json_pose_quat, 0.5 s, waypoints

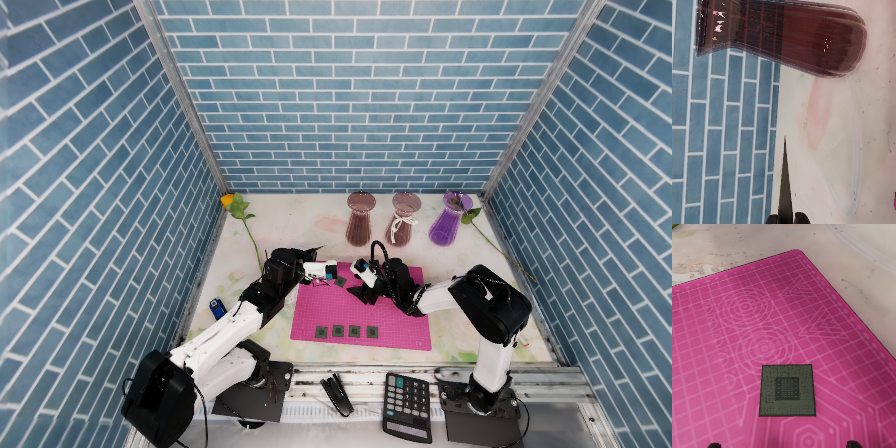R 295 47 42, 32 81 -50, 92 -38 -2, 55. L 308 180 188, 87 -32 -37, -42 -11 -90, 6. Camera -149 59 887, 63 7 -77, 10 -99 0
{"right": {"position": [0.295, 0.047, 0.042], "rotation": [0.286, -0.723, -0.475, -0.412], "gripper": 0.055}, "left": {"position": [0.308, 0.180, 0.188], "rotation": [0.261, -0.554, 0.613, -0.499], "gripper": 0.006}}

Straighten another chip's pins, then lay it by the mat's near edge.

{"right": {"position": [0.315, 0.089, 0.031], "rotation": [0.281, -0.713, -0.468, -0.439]}, "left": {"gripper": 0.000}}
